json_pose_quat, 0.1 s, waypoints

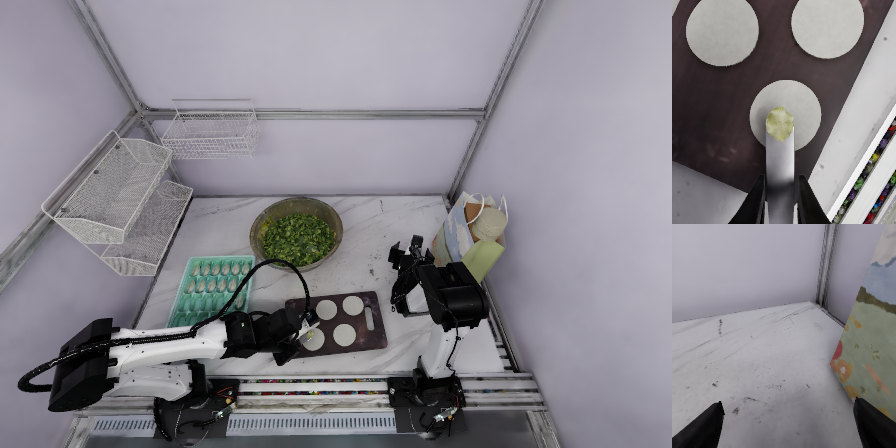R 412 -328 83, 92 -33 -19, -33 -94 2, 93. L 114 48 58, 22 -37 -90, -86 -51 0, 19. Camera -131 -60 876, 64 -1 -77, -1 -100 0
{"right": {"position": [0.412, -0.328, 0.083], "rotation": [0.116, 0.762, -0.122, 0.625], "gripper": 0.093}, "left": {"position": [0.114, 0.048, 0.058], "rotation": [0.108, 0.847, -0.485, 0.190], "gripper": 0.019}}

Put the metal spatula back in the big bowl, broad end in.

{"left": {"position": [0.116, 0.050, 0.065], "rotation": [0.109, 0.847, -0.485, 0.188], "gripper": 0.015}}
